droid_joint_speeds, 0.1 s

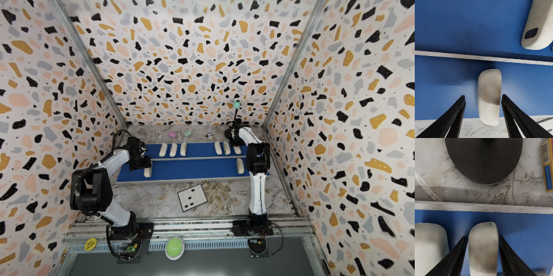R joints 4 135 113 -56 7 -4, 511 -292 47, 26 -10 -96, 9 -99 12, 51. L joints 2 94 62 -46 3 -6, 330 307 72, 23 -6 -97, 12 -99 9, 59. Camera -139 -40 873, 66 -4 -75, -3 -100 3

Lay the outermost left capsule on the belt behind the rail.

[-0.01, -0.31, -0.16, 0.06, -0.04, -0.02, 0.44, -0.01, 0.07, -0.09, 0.17, 0.00, -0.03, 0.36]
